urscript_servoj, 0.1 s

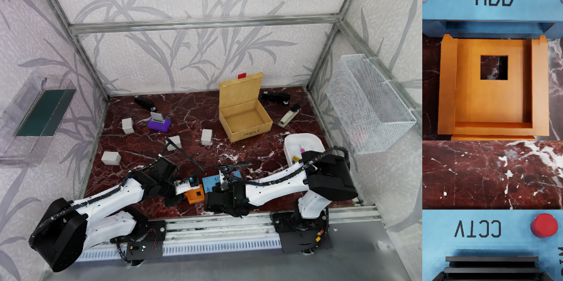R joints 84 92 44 -28 43 69, 141 -29 50, 69 11 -71, 16 -99 0, 64. L joints -38 58 20 -30 18 37, 121 135 27, 8 -48 -88, -98 -17 0, 21. Camera -199 32 872, 57 -2 -82, -6 -100 -2
servoj([1.4598, 1.6110, 0.7735, -0.4860, 0.7513, 1.2006]) # right
rq_move(80) # right
servoj([-0.6673, 1.0114, 0.3556, -0.5212, 0.3123, 0.6410]) # left
rq_move(197) # left

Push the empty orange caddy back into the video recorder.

rq_move(194) # right
servoj([-0.6699, 1.0129, 0.3596, -0.5186, 0.3152, 0.6372]) # left
rq_move(255) # left
